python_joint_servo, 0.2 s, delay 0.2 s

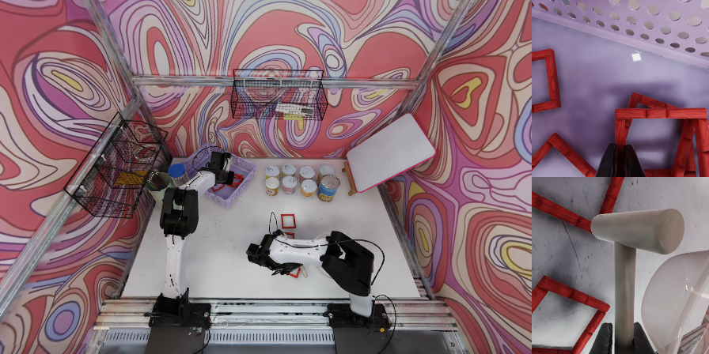R joints 66 112 70 -74 29 50, 177 -113 52, 29 -54 -79, 27 -75 61, 12. L joints -9 135 104 -23 3 3, 584 203 42, 58 -14 -80, -23 -97 0, 7. Camera -101 17 896, 63 0 -78, 0 -100 1
right.servo_j([1.145, 1.947, 1.228, -1.293, 0.505, 0.878])
right.gripper.move(0.012)
left.servo_j([-0.165, 2.362, 1.823, -0.393, 0.053, 0.055])
left.gripper.move(0.007)

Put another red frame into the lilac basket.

right.servo_j([1.133, 1.953, 1.226, -1.282, 0.508, 0.863])
right.gripper.move(0.000)
left.servo_j([-0.167, 2.357, 1.830, -0.405, 0.051, 0.053])
left.gripper.move(0.022)
